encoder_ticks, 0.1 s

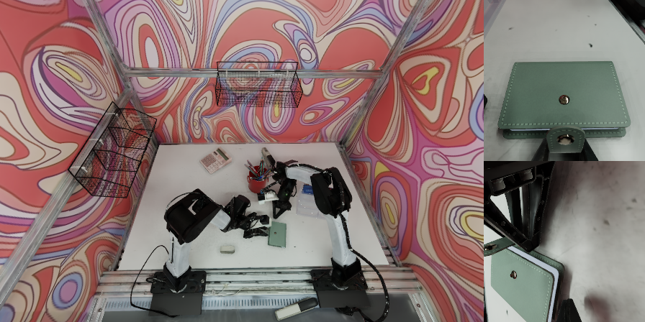R joints 24 130 91 -79 -30 -69, 254 -94 25, -58 30 -76, 80 2 -60, 0. L joints -43 112 38 25 47 39, 187 -40 13, -17 -85 -51, -98 18 2, 21. Camera -124 74 888, 63 -1 -77, -2 -100 1
2322,3530,3087,1154,1704,1261,0,1558,3319,2486,2334,2585,2487,21

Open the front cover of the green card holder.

2332,3537,3054,1156,1679,1268,1,1558,3319,2486,2334,2585,2487,14
